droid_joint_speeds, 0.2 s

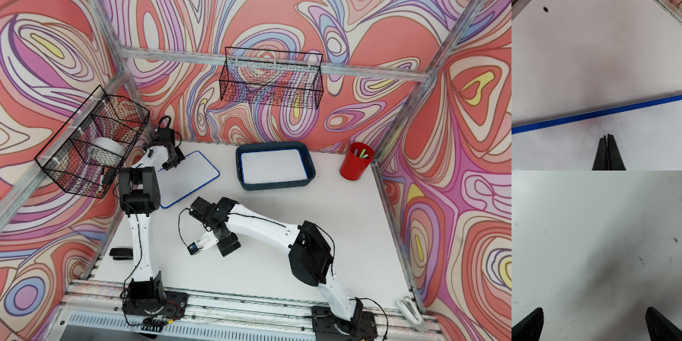R joints 66 128 113 -68 5 -63, 205 114 85, 13 9 -99, 77 61 16, 90. L joints 9 138 113 -35 -5 -29, 577 409 36, 47 17 -86, 60 -78 17, 0. Camera -116 -9 881, 63 3 -78, 8 -100 3

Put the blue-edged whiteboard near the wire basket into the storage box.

[0.00, 0.00, 0.00, 0.00, 0.00, 0.00, 0.08, 0.05, 0.19, 0.30, -0.12, 0.03, -0.17, 1.00]
